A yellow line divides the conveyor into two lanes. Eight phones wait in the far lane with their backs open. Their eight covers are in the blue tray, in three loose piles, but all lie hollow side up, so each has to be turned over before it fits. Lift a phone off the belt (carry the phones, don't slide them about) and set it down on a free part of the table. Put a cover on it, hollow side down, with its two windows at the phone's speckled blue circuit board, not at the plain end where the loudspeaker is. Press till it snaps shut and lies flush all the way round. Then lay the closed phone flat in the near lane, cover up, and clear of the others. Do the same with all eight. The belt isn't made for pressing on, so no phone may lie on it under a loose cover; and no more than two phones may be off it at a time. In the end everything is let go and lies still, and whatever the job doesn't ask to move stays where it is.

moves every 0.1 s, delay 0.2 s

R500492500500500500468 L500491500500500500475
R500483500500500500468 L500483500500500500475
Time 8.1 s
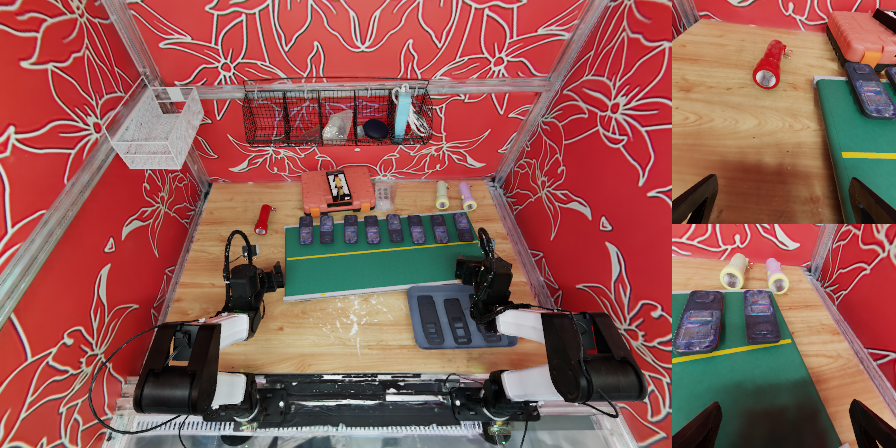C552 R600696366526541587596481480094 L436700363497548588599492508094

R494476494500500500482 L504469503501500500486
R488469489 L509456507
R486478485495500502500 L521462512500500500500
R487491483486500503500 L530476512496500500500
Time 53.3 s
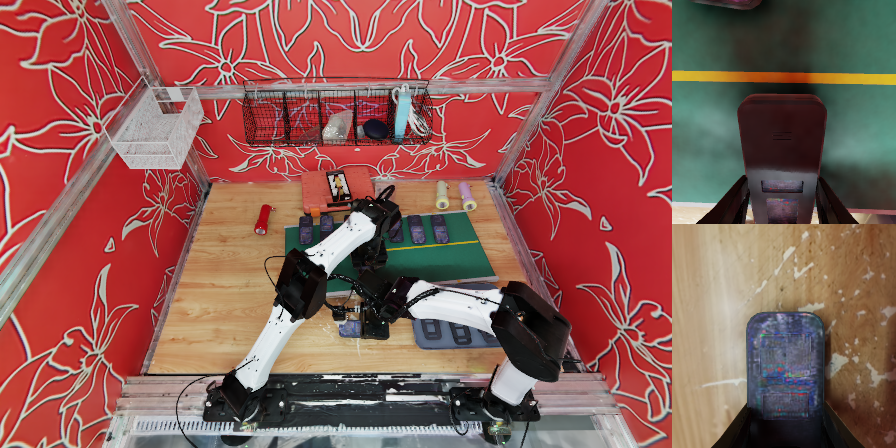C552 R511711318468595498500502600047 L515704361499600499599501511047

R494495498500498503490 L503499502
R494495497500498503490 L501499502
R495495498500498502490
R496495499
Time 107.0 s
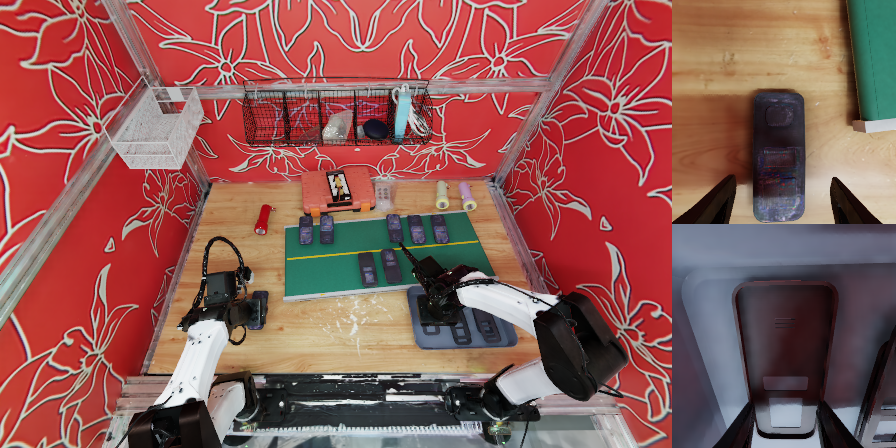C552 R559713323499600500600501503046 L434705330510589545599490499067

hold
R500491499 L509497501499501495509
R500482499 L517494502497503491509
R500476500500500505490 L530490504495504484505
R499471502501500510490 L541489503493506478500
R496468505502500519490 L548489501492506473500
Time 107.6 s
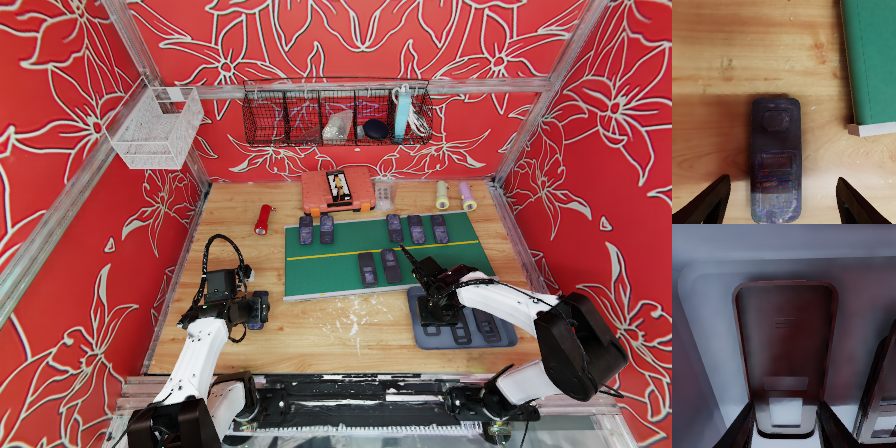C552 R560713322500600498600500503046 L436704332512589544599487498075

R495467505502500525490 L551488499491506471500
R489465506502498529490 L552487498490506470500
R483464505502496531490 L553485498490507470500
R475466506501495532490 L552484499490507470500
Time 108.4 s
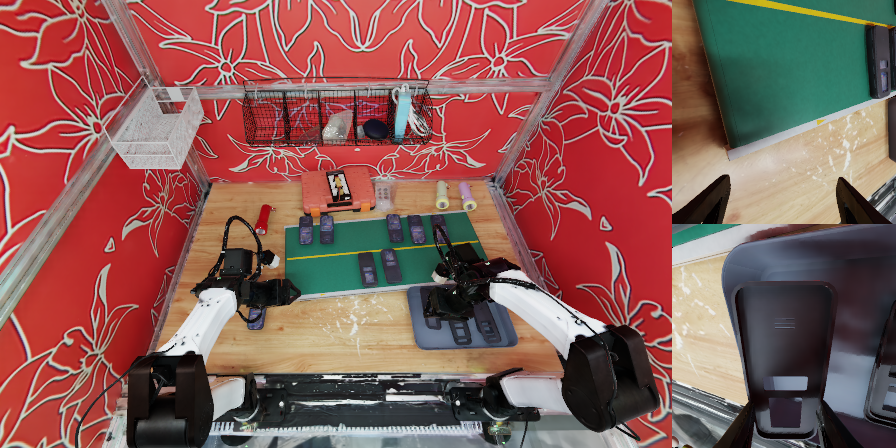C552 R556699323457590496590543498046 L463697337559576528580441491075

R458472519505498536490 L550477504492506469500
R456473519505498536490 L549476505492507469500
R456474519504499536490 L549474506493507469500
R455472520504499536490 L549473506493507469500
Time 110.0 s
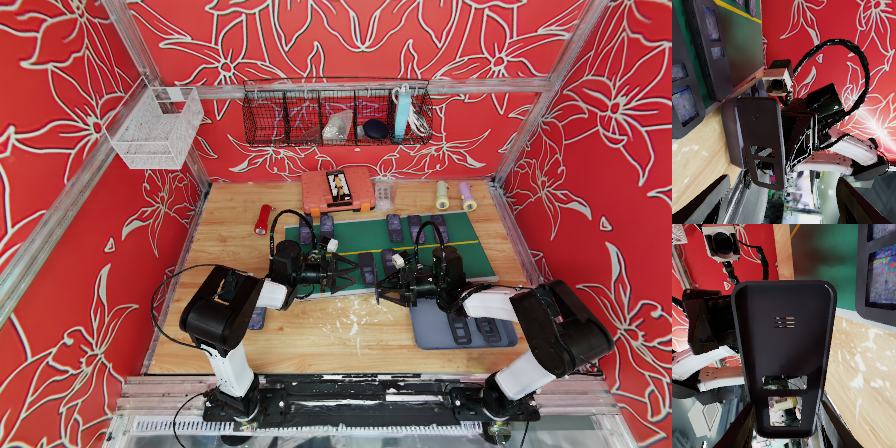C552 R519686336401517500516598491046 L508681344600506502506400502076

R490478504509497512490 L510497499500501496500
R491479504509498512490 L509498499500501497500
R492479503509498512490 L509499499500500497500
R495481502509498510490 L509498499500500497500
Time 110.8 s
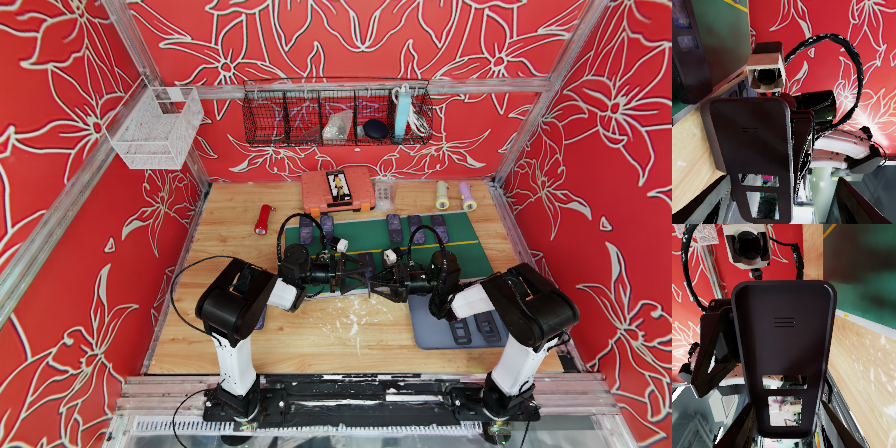C552 R515683338400503500503600492046 L514680343600501499501400503076

R500488500508499504490
R500488500508499503490 L502501499
R499490499507498503490 L502502499
R499491499506498502490 L502504499
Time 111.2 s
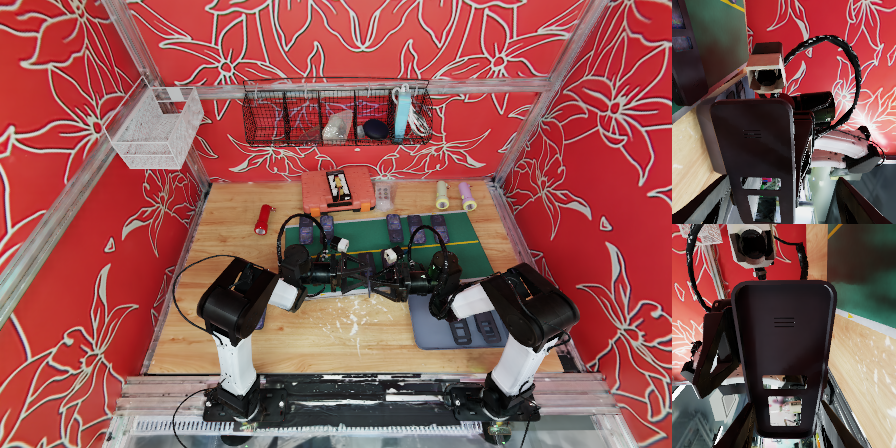C552 R515682338400502500502600494046 L514679344600500499500400502076

R499492499506498502490 L502505499
R499493499505498502490 L502506499
R499494499504498502490 L501506499
R499495499504499501490 L502507499497500501500
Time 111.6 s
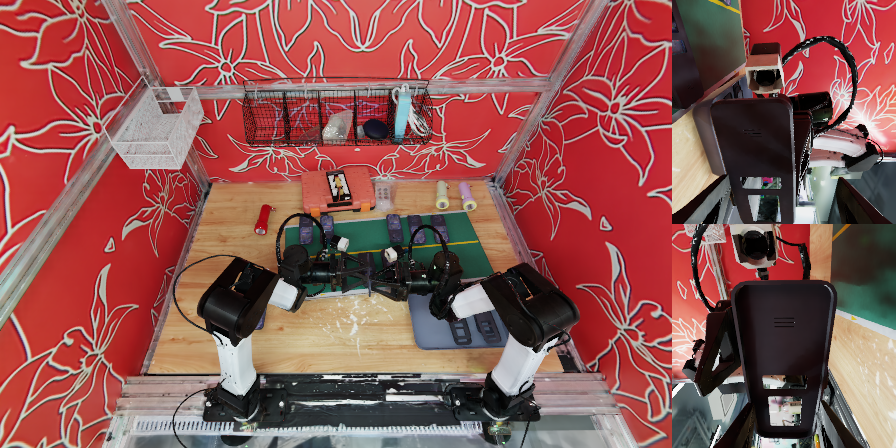C552 R515681338400501501501600495046 L514678344600499500499400500076

R498496499503499501490 L501508499496500502500
R498497499 L502508499496500502500
R498497499 L501508499496500502500
R499497499 L501509499496500502500
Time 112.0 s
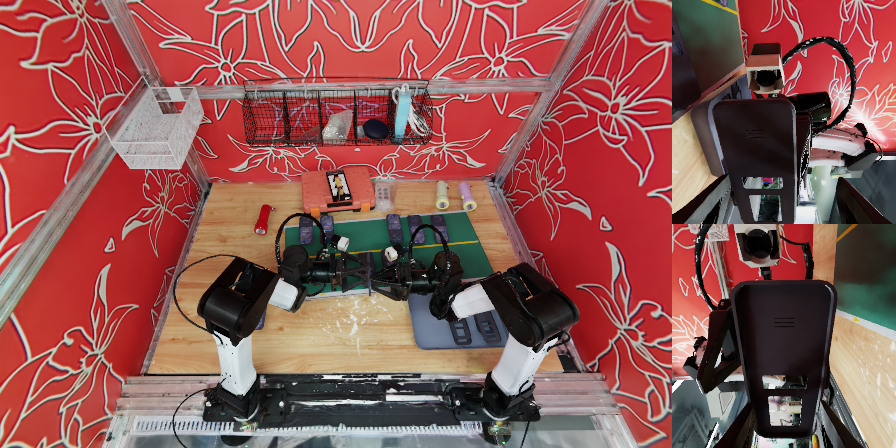C552 R515680338400501500501600498046 L514678344600498500498400499076

R498497499 L502511499496501501500
L502511500496502500500
R501504504497502498490 L501509501497502498500
R501505504496502498490 L501503501499502496500
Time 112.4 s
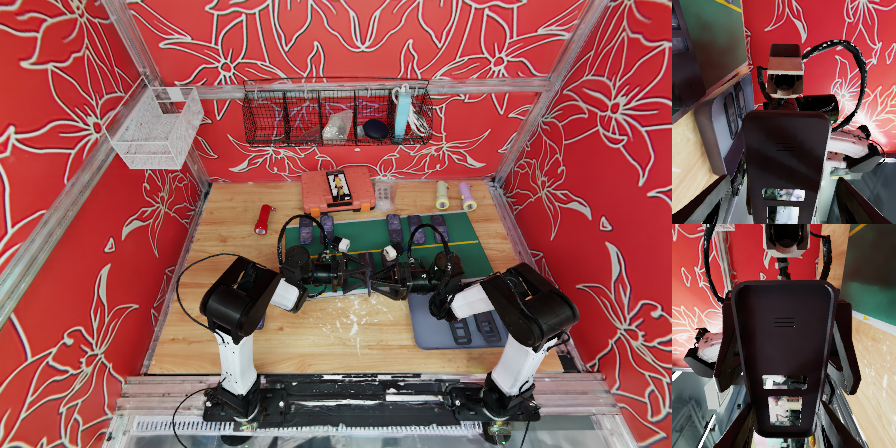C552 R514678337400498497498600503046 L515681344600500499500400504076

R501504504497502498490 L500499500500501496500
R501502503 L499496499501501497500
R501500503 L498494498
R501499502 L498494498502501498500
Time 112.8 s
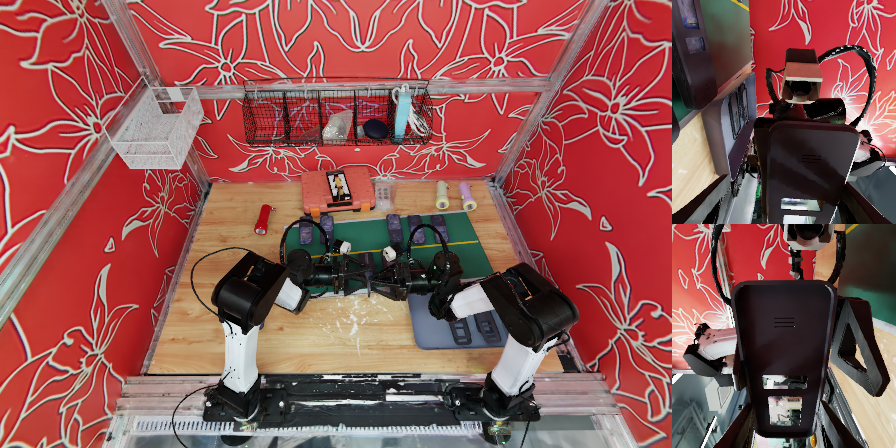C552 R514680337400500498500600500046 L516684344600497499497400507076

R501499502 L498495498502501498500
L498496498
L498497499
L499499499
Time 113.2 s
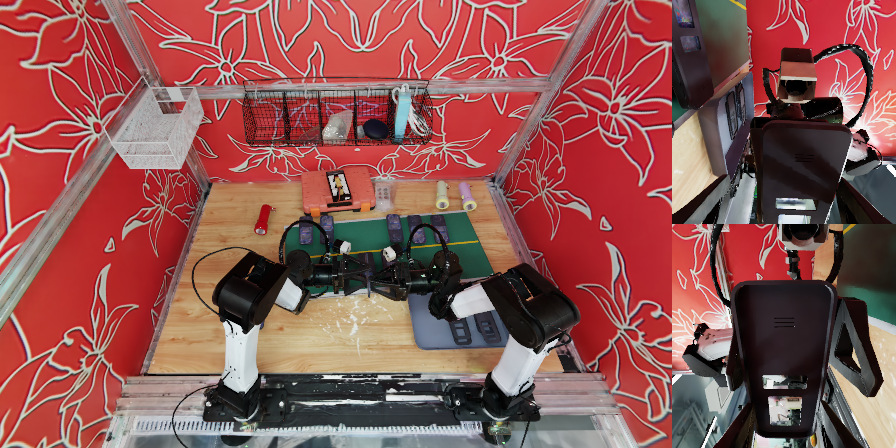C552 R514680337400500498500600500046 L516683344600496499496400506076

hold
hold
hold
hold
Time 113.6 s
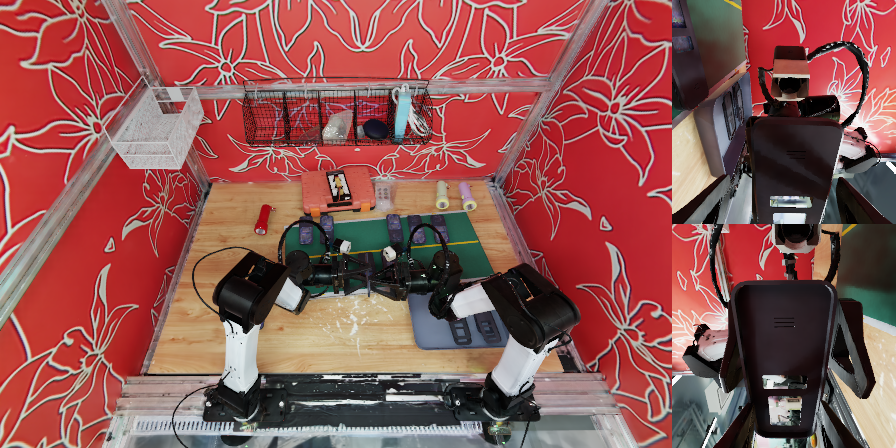C552 R514680338400501498501600499046 L516682344600495499495400505076

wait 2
L498498498501500501500
L496496497
L495494495502499501500
L494491493503499501500
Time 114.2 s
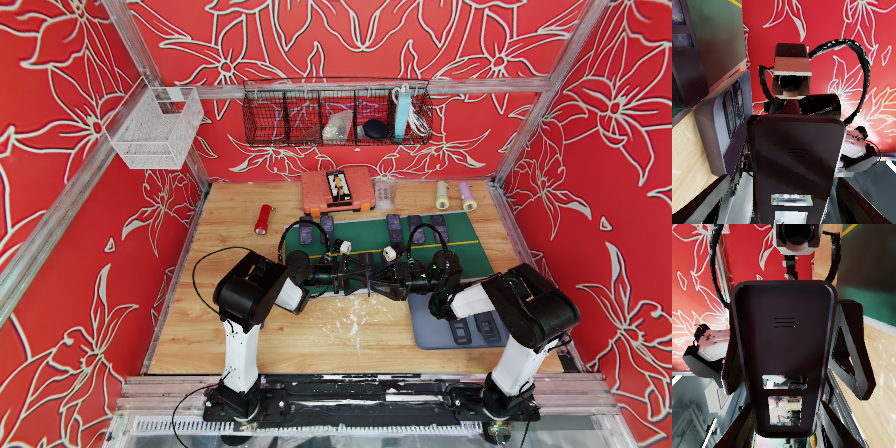C552 R514680338400501498501600499046 L516682344600495498496400505076

L495489495504498501500
L496490498504498500500
L497493500
L497496500
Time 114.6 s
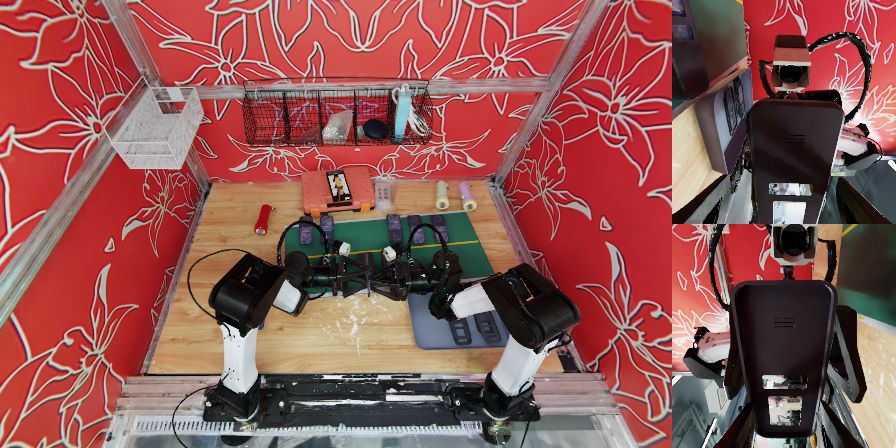C552 R514680338400501498501600499046 L515681342600496498496400504076

L497496500
L497496500
L498495501
L499495501
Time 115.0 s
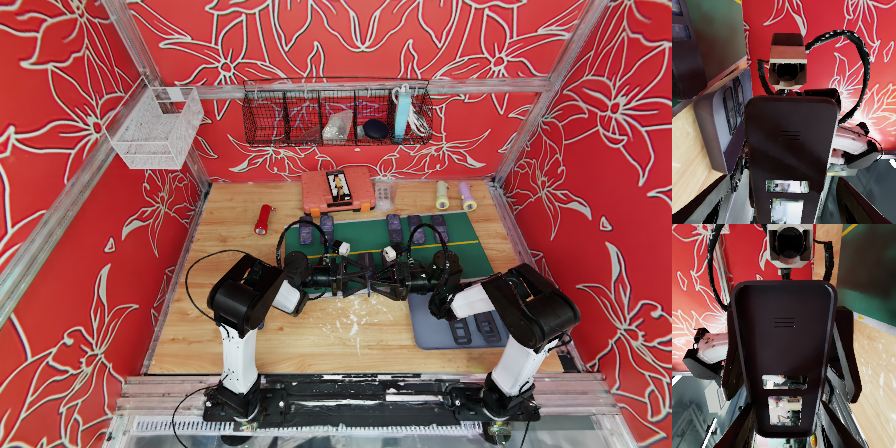C552 R514680338400501498501600499046 L515681342600497498497400504076

L499497501
hold
hold
hold
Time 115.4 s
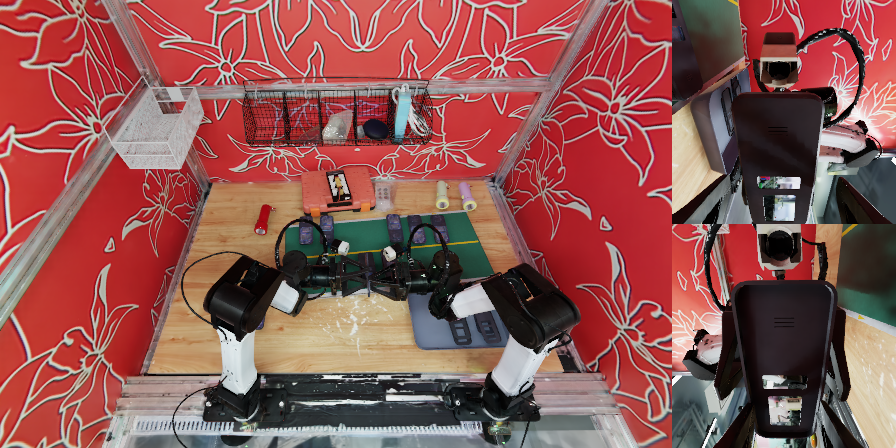C552 R514680338400501498501600499046 L514680342600496498496400502076

hold
hold
L500500500500500500460
L500500500500501500460
L500500500500501500460
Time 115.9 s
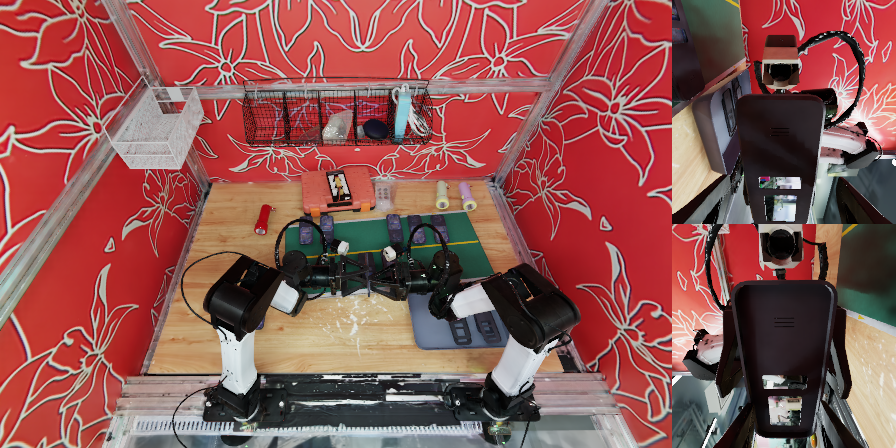C552 R514680338400501498501600499046 L514680342600496499496400502058

L500499500500501500460
L500499500500500500460
L500499500500500500460
R500501500499500500524
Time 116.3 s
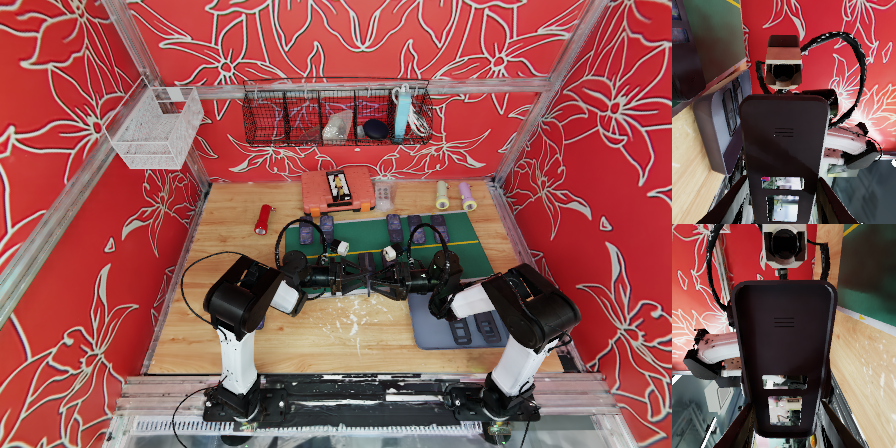C552 R514679338400500498500600500046 L514680342600497499497400502047

R500500500499500500524
R500501500499500500522
hold
hold
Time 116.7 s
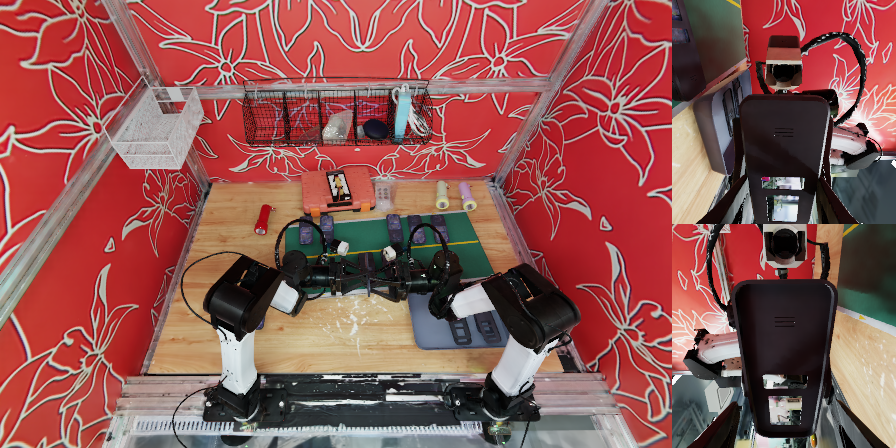C552 R514679338400500498500600500068 L514680342600497499497400503047

hold
R509501501 L492500500
R517501502 L484501500
R525503508500500499500 L476503499500501502490
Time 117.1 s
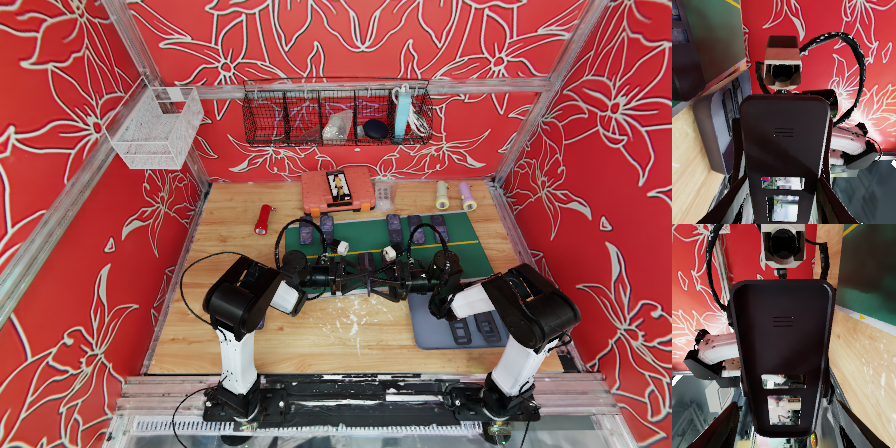C552 R514679338400500498500600499068 L514680342600497499497400503047

R528505511500499497500 L473505495500502503490
R526507512501499490500 L475505491501503510490
R523507512502499483500 L477509489501504517490
R525509515503499479500 L473513487499504523490
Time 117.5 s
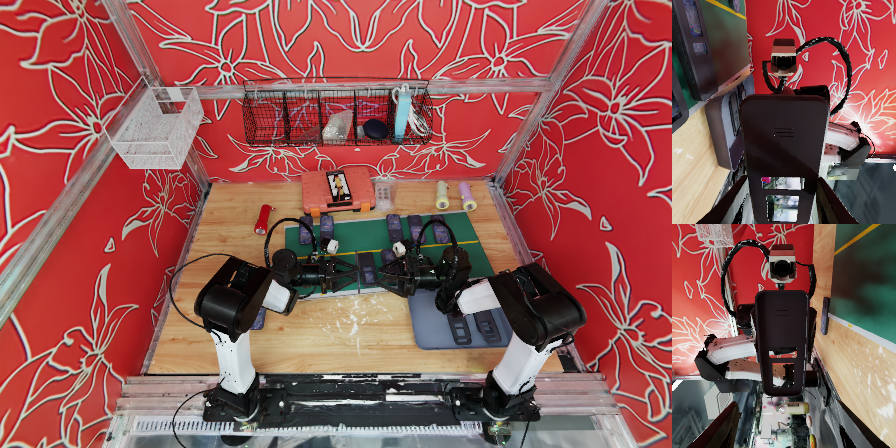C552 R523680344400503503503600500068 L505680344600500503500400502047

R530519516500500476500 L468523486497504527490
R536531518496501473500 L460533486493503531490
R540532520495502472500 L452536481491503535490
R542531520495502471500 L446531477493503537490
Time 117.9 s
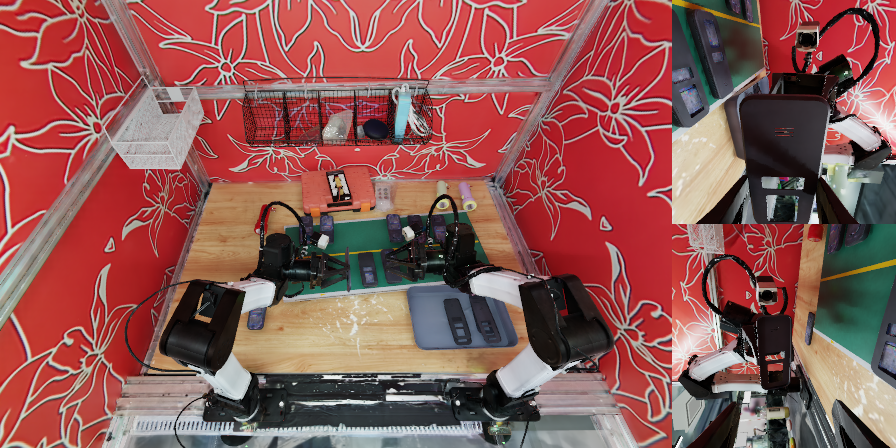C552 R528677353402517507518598510068 L499679344599516503516401497047

R541535518494502471500 L442527473494504539490
R539537512492501473500 L439525469494505540490
R536535510492501474500 L440525467493506540490
R536530513494501475500 L444524465492506538490
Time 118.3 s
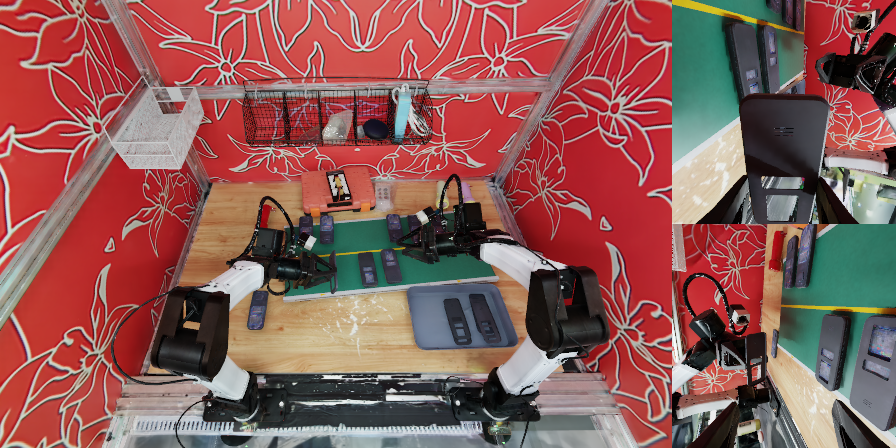C552 R540679365410541515543589512068 L486685345590542507542409499047

R537526516495502476500 L451524467491506534490
R537525517495502476500 L455521472492505531490
R537526518495503477500 L455518479494504530490
R537526518495503477500 L455515483495503530490
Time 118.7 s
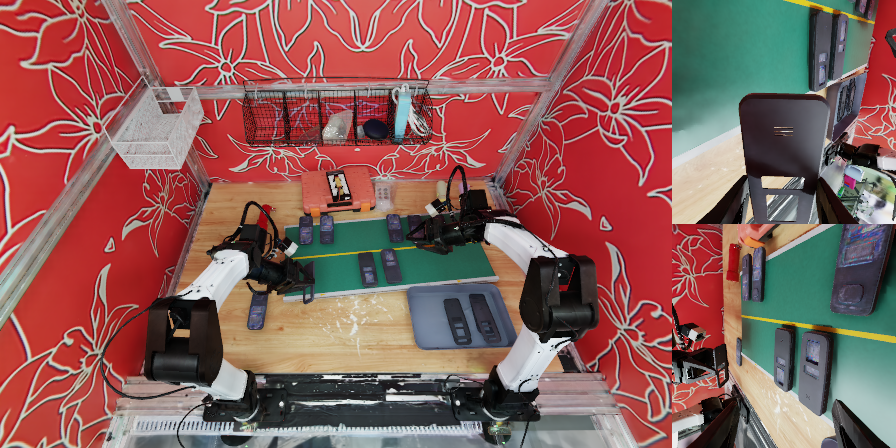C552 R549683373421558518561579512068 L472689340573568504568427500047

R537525519495503477500 L455513485496502529490
R537524520496503476500 L454512486496502529490
R537524519496504475500 L453512487496501529490
R534524515496504475500 L454511488496501529490
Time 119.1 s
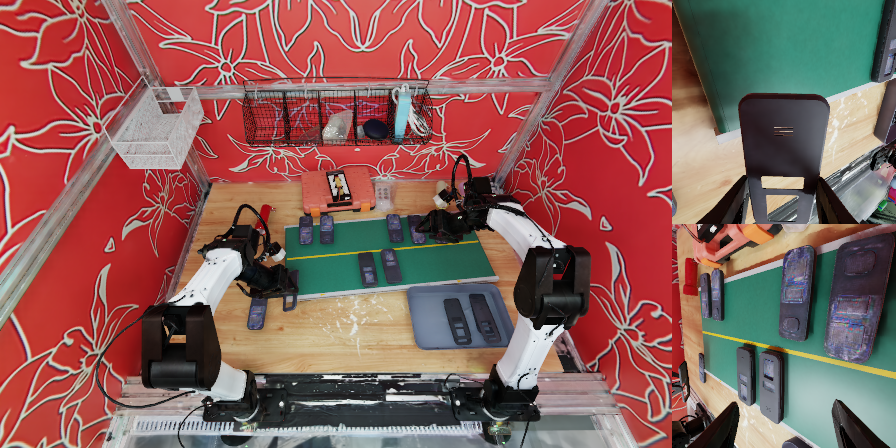C552 R560686384439575525579560512068 L457694336548588502588452500047

R532525512495504475500 L455511489496501528490
R529525510495504478500 L459510489496501528490
R525525508495503481500 L463509489496500527490
R522525505495503484500 L470509488496500523490
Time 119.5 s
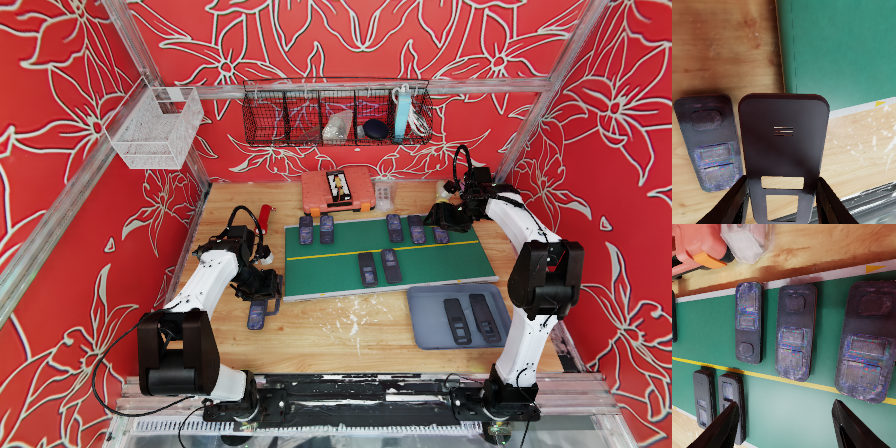C552 R570688392459586531591540509068 L445697335523597503597477500047

R518523504495502485500 L476510488496500519490
R514522503495502485500 L482512489495500513490
R511520503496501485500 L485513491496499508490
R508520500496501486500 L488514493496499504490
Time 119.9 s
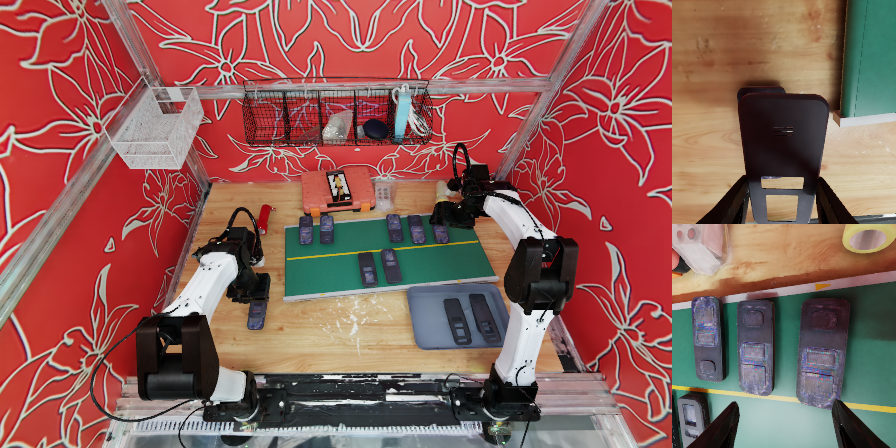C552 R576691396474591533597526505068 L437698333505600501600495500047

R507520500496501487500 L491515493496499503490
R507519501497501488500 L494514494497500502490
R507520502497501488500 L497515495497501501490
R507519502497502488500 L498515494496500501490
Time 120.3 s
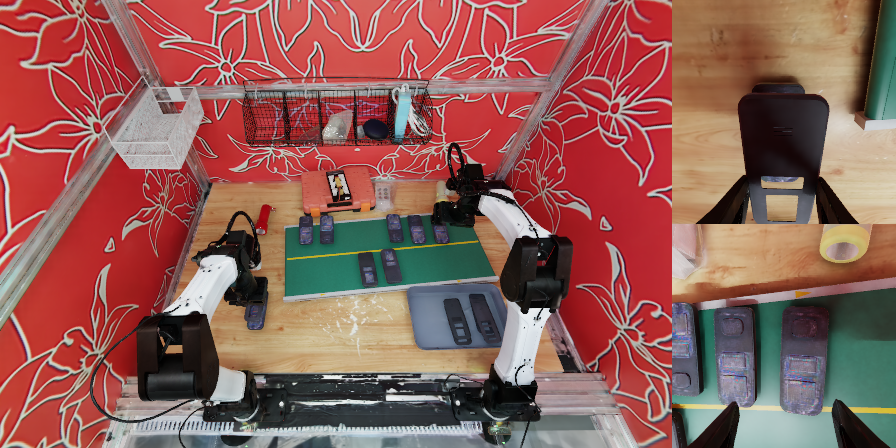C552 R578693397486593534599514504068 L435701332502600502600498501047

R507520502497502488500 L498515495496500501490
R505518500496501491500 L499515495496500501490
R503516498496501494500 L499517494495500501490
R502515497495500497500 L499515493495500501490
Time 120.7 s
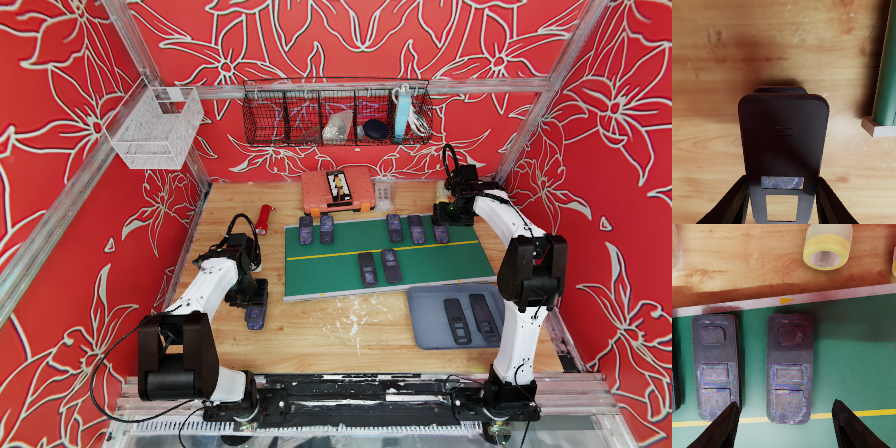C552 R580695399496593536600504502068 L435703333501600503600499500047

R500514497495500498500 L499512493494500501490
R499514496495500499500 L499510493494500501490
R499514496495500499500 L499509493494500501490
R499513494495499499500 L499508493494500500490
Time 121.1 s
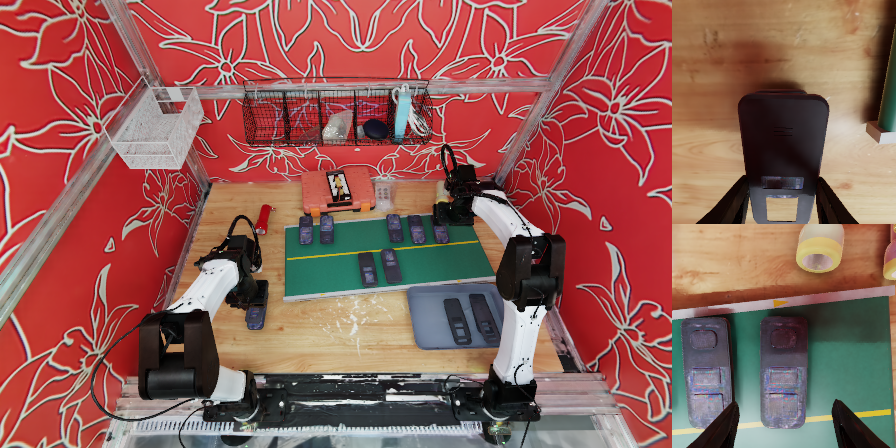C552 R580695399498593536600502502068 L434704333501600503600499500047

R499509495496499499500 L499508493495500500490
R499504496 L500507494495500500490
R500500498 L500504495497500500490
L500502496
